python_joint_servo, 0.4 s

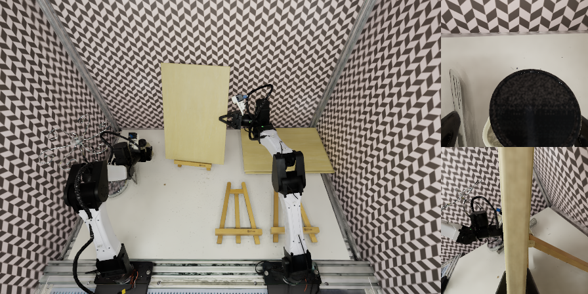R joints 8 140 119 19 -74 27, 562 -56 259, 13 99 -1, 86 -12 -49, 9. L joints 8 119 61 34 10 5, 543 359 76, 90 -4 -43, -4 -100 -1, 90. Camera -110 -59 881, 63 1 -78, 0 -100 -1
right.servo_j([0.148, 2.435, 2.071, 0.333, -1.288, 0.476])
right.gripper.move(0.009)
left.servo_j([0.145, 2.074, 1.059, 0.592, 0.173, 0.092])
left.gripper.move(0.090)

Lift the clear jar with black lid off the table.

right.servo_j([0.156, 2.436, 2.047, 0.395, -1.289, 0.493])
right.gripper.move(0.000)
left.servo_j([0.134, 2.091, 1.079, 0.580, 0.173, 0.085])
